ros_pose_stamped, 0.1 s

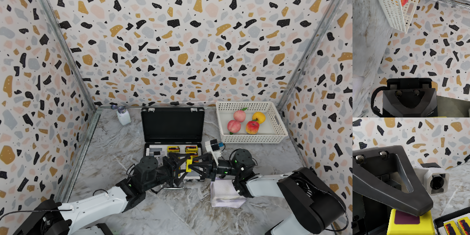R 247 -11 200, 10 100 2, 93 -8 -35, 24. L 248 11 198, 53 -81 -23, 35 -4 94, 70. Camera -126 47 873, 67 0 -74, 1 -100 0
right_pose: {position: {x: 0.2467, y: -0.0106, z: 0.2000}, orientation: {x: -0.592, y: -0.371, z: -0.437, w: 0.567}}
right_gripper: {position: 0.0243}
left_pose: {position: {x: 0.2482, y: 0.0107, z: 0.1977}, orientation: {x: 0.714, y: 0.326, z: 0.093, w: 0.612}}
left_gripper: {position: 0.0701}

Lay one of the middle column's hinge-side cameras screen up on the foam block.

right_pose: {position: {x: 0.2466, y: -0.0108, z: 0.2004}, orientation: {x: -0.591, y: -0.371, z: -0.439, w: 0.566}}
right_gripper: {position: 0.0152}
left_gripper: {position: 0.0943}
